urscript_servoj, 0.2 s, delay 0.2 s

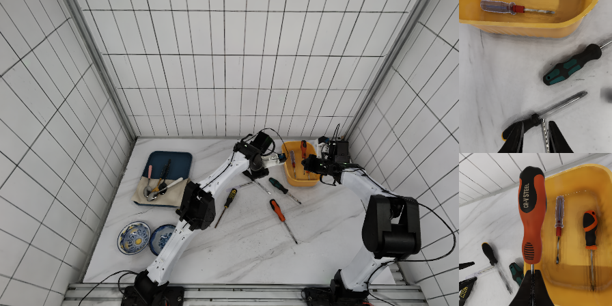R joints -4 101 70 -14 -23 15, 475 -265 140, 67 35 -66, 3 -89 -45, 2. L joints -39 149 148 -62 4 40, 461 -89 99, 31 -36 -88, -95 -21 -24, 27. Camera -115 53 891, 65 0 -76, 0 -100 0
servoj([-0.0622, 1.7615, 1.2152, -0.2415, -0.3979, 0.2679]) # right
rq_move(248) # right
servoj([-0.6883, 2.6020, 2.5864, -1.0748, 0.0718, 0.6948]) # left
rq_move(179) # left

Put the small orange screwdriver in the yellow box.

servoj([-0.0046, 1.9621, 1.5249, -0.5348, -0.2408, 0.1604]) # right
rq_move(255) # right
servoj([-0.6890, 2.6482, 2.5844, -1.0918, 0.0584, 1.1942]) # left
rq_move(182) # left
